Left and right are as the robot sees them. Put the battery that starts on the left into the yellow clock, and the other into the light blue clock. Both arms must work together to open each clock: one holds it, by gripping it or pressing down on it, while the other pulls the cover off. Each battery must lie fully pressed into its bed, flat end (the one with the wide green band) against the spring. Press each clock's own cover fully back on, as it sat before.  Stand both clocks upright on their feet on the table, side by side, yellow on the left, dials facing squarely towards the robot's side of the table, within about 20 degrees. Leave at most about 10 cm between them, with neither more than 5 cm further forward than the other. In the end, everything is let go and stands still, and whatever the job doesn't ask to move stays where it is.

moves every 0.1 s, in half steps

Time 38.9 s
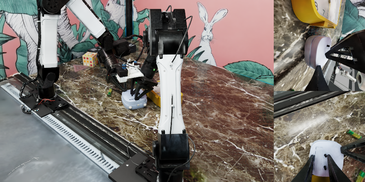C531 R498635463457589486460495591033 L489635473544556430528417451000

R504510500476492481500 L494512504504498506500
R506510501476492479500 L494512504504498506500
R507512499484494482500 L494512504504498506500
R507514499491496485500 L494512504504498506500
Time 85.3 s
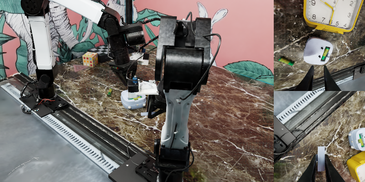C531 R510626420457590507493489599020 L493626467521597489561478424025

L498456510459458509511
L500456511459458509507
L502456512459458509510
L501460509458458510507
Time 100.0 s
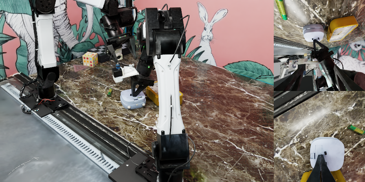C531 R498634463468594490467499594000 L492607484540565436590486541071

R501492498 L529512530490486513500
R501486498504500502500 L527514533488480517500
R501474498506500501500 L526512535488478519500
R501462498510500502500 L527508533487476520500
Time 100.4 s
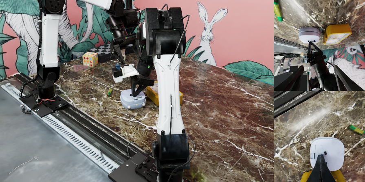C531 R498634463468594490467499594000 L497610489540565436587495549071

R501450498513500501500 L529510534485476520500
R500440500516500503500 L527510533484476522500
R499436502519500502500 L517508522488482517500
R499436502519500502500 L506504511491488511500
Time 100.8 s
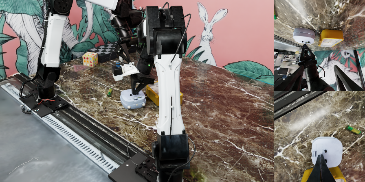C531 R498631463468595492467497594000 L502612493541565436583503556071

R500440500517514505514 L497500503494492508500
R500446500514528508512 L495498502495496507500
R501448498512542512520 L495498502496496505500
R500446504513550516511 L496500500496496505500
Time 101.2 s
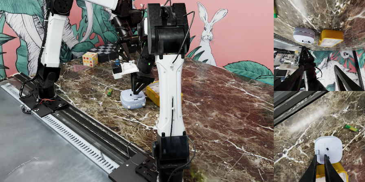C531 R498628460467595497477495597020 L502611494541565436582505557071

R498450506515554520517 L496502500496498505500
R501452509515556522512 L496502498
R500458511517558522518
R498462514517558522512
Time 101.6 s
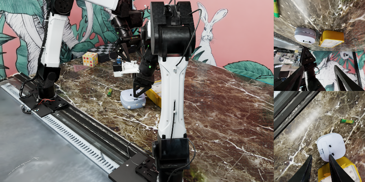C531 R499628457464593507502493600043 L501612494540565435581508558071

R499466513517558520518
R499466517519558521512
R501466518519558521518
R502466520521558522512
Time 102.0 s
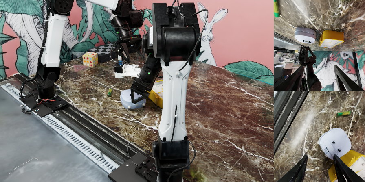C531 R499630453463591517528494596066 L501612494540565435581508558071

R502466520521558522518
R503466523521558522512
R504466526522558520518
R506468527522558520512
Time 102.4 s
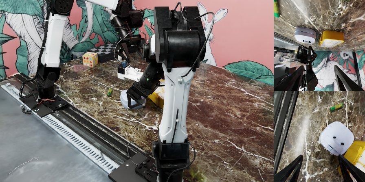C531 R500632451463588528552495585089 L501612494540565435581508558071

R508470527521558518508
R507470529521558518500
R505470533523558517500
R501470533523558517500
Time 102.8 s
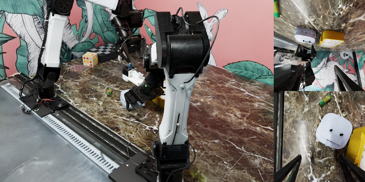C531 R501635449467587538573498568093 L501612494540565435581508558071

R502470536523556517500
R503468538523554517500
R505464539525544513500
R504462537525544513500
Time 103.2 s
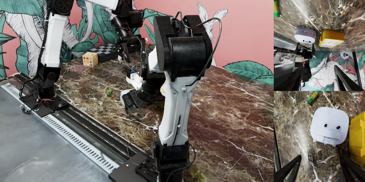C531 R502638449474586545586500550093 L501612494540565435581508558071

R504462537525546513500
R502462536525540513500
R502458536524528510500
R501454538525518508500
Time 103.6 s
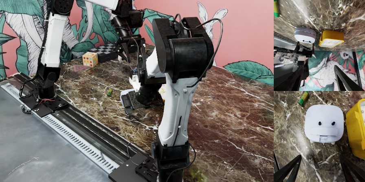C531 R502639449479584549593501537093 L501611494540565435581508558071

R499450537523510508500
R497452532521508507500
R496454529522506505500
R496454529522504505500
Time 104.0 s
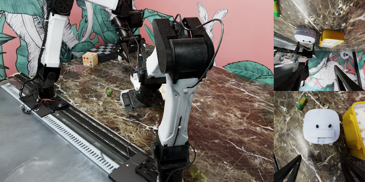C531 R502637450480582553594501534093 L501611494540565435581508558071

R497460527518502503500
R497476516510502502500
R499490508
R499492506
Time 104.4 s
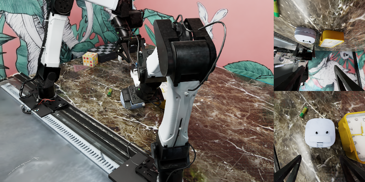C531 R502634452479579558595501533093 L501611494540565435581508558071

R499494506
R500494504
R500494504
R498494504
R498494504
R499496502
hold
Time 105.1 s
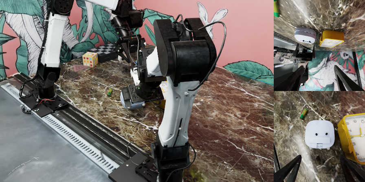C531 R502633453479579558595501533093 L501611494540565435581508558071

hold
hold
R498486504501488498492 L496506494507508488495
R496472509500478496492 L494514489515518476495
R497468512499468493487 L491520481522526468492
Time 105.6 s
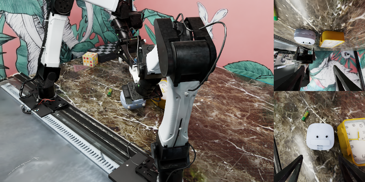C531 R501630455478578559593499537084 L501614493540565435584503555066

R495476507497458492492 L490516478526530461492
R496498498493452491488 L494506478530532454492
R493514491490446489491 L494504478532534451492
R491524490488442488487 L495506476532536451492
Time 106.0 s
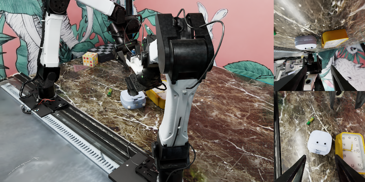C531 R501624459470578556584493554068 L498617490542565436589483542054

R490524489490440489491 L497508477531536452492
R489520491489440491487 L499510478531536452492
R490520489491438492491 L497510477532536451492
R490520489491438492487 L497510477532536451492
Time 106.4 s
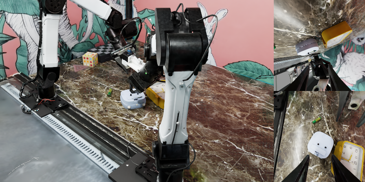C531 R500624461462580546566488574051 L497621487544564437589462524043

R489522484489438491492 L497508477533536449492
R490524483488440493487 L499506478533536449492
R491524481488440493491 L499508476533538449492
R492526477487440494490 L499508478533538449492
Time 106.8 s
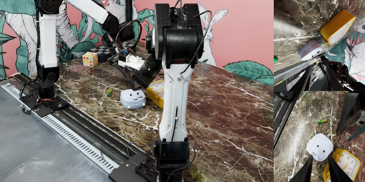C531 R499624464457583535543484589036 L495624483546563437583444504031

R493526475485440494494 L501508478533536449492
R494530473485440494500 L499508478533536449492
R496532470485440494500 L499506478534536447492
R495536465485442496500 L501506478534538447492
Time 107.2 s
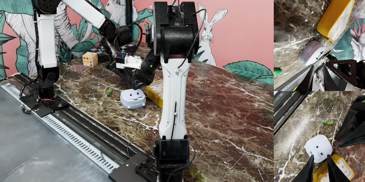C531 R498625466455586524516482597031 L493627480547561437570430484020

R498536464483442495500 L501508478534538447492
R498532464483458499500 L504500485527528457492
R498530464483460499500 L503500484524526460493
R499530462483464499500 L504496486523524462495
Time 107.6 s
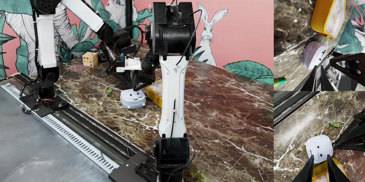C531 R498626466455588514494481598031 L492629478548560436555423468008

R497530466483464499500 L501500483523524462495
R499532467482464497500 L499500482522524464495
R502532466482464497500 L501500483523524462500
R502532466482464497500 L502498486523524462500
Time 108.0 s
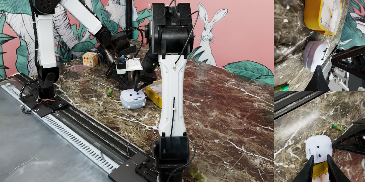C531 R499627467456589508478481596031 L491631476549559436542420458000

R501532463482470497500 L504496486519520467500
R500530461479480498500 L504492491514514473500
R500526461480488500500 L505490493511510481500
R498524464480492500500 L505488493509506484500
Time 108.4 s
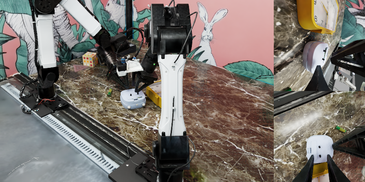C531 R499628466457590504470482594031 L491632475550558436533419452000

R499524467480494500500 L502490494506506485500
R499524467480496500500 L502490494506504487500
R499522471482496501500 L502492494504504491500
R499512478488498502500 L503494497502502494500
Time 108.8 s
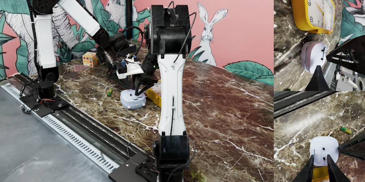C531 R499631463457590497468488594031 L491631474551557436528418450000

R497506486493498501500
R499502493
R497502497
hold
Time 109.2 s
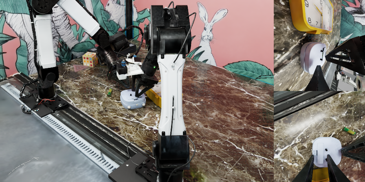C531 R499631462458590495467490594031 L492631474552557436527418449000

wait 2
R498510499504502502500 L498506499
R499520497507502503500 L498510499500502500500
R501524498506502502500 L499514502
R502516505506502501500 L501518503
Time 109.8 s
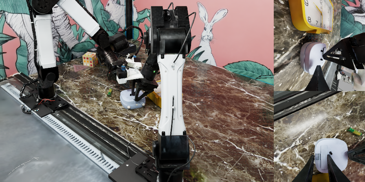C531 R499634460457590494467491594031 L492631474552557436526418449000

R505514509503502497500 L501522503499504502500
R508520508 L500526500
R508520508 L500524500
R508520508 L499520502
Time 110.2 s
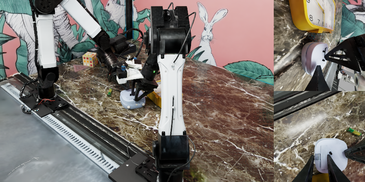C531 R499634460457590494468491594031 L491633474551557435525418448000

R508520508 L498518504500500504500
R508520508 L495522502501500507500
R508520508 L493524501501500509500
R508520506 L492526503502500512500
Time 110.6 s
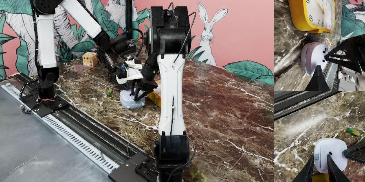C531 R498634460456590494468490594031 L491633474551557435525418448000

R509520504 L491530505502498512500
R509518504 L491526505502498512500
R509516504 L491524505502498510500
R512516503499502493495 L492522503502498510500
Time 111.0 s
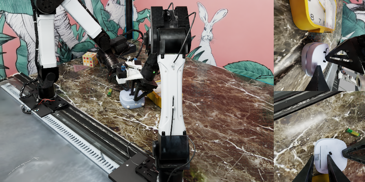C531 R498635461455589495468489594030 L491634474550557435525419448000

R512516503501502494495 L492522503502498510500
R513516501499502493495 L494522504502498510500
R512516498498502495495 L495522507502498510500
R512516498496502494495 L496518505501498509500
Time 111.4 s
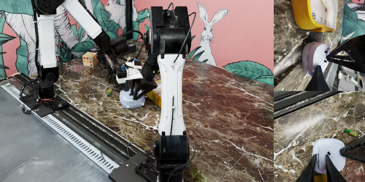C531 R498635462454589496468487594023 L491635474550558435526419448000

R512516497496502494495 L496516505501498507500
R511516494496502494495 L495516502503498508500
R514516493494502493495 L495514502503498508500
R512516492494502493495 L494514504503498508500
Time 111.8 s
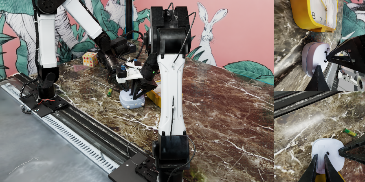C531 R497635462454589497468486594018 L491635474550557434526418448000

R512516492494502493495 L495514507503498508500
R512516492494502493495 L496514505503498508500
R514516493494502493509 L494514504504498506500
R514516493494500493500 L494514504504498506500
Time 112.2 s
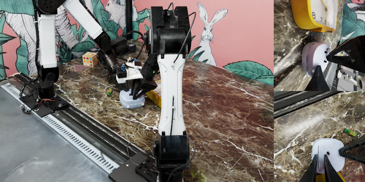C531 R497634462454589497468487594016 L491635474549557434526418449000

R514516493494502493500 L494514504504498506500
R512516492494500493500 L494514504504498506500
R512516492494500493500 L494514504504498506500
R511516494494500493500 L494514504504498506500
R514516493494502493500 L495514502504498506500
R514516493494502493500 L495514502504498506500
R512516492494502493500 L494514504504498506500
R511516494494500493500 L496514505504498506500
R512516492494500493500 L494514504504498506500
R514516493494502493500 L495514502504498506500
R514516493494502493500 L494514504504498506500
R506508496497500497506 L494512504504498506500
R498500499500500500500 L494512504504498506500
R500500500500500500515 L495512502504498506500
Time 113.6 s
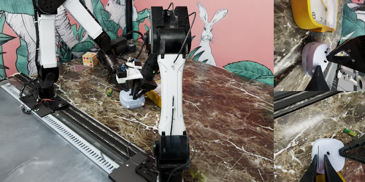C531 R498634462454589497468487594018 L491635474549557434526418449000

R500502500500500500515 L495514502504498506500
R502502501501500498510 L494514504504498506500
R501500507 L496514505504498506500
R501500507 L494512504504498506500
R501500507 L494512504504498506500
R501496509 L494512504504498506500
R501492507505500498500 L494512504504498506500
R501488507505500498500 L495514502504498506500
R503484508508500497500 L495514502504498506500
R503480508508502497500 L495514502504498506500
R502476510509502495500 L496512505504498506500
R503476508509502495500 L496514505504498506500
